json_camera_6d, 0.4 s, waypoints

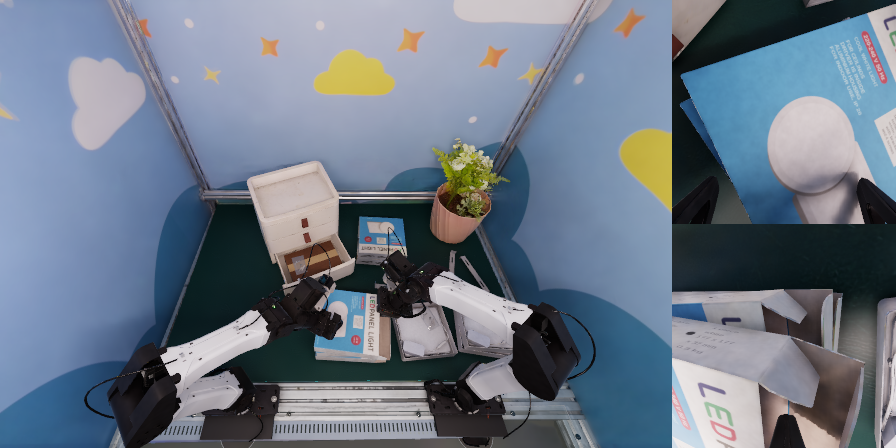R 136 266 826, -36 59 72, 93 31 21, 0. L -27 270 803, 47 28 84, 81 24 -54, 92. Camera 897, 1 -65 -76
{"right": {"position": [0.136, 0.266, 0.826], "rotation": [0.101, -0.742, 0.662, 0.926, 0.314, 0.210], "gripper": 0.000}, "left": {"position": [-0.027, 0.270, 0.803], "rotation": [0.353, -0.928, 0.118, 0.810, 0.239, -0.536], "gripper": 0.092}}

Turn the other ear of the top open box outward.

{"right": {"position": [0.137, 0.243, 0.845], "rotation": [0.075, -0.750, 0.657, 0.925, 0.299, 0.235], "gripper": 0.000}, "left": {"position": [-0.045, 0.293, 0.813], "rotation": [0.391, -0.901, 0.189, 0.833, 0.259, -0.489], "gripper": 0.093}}
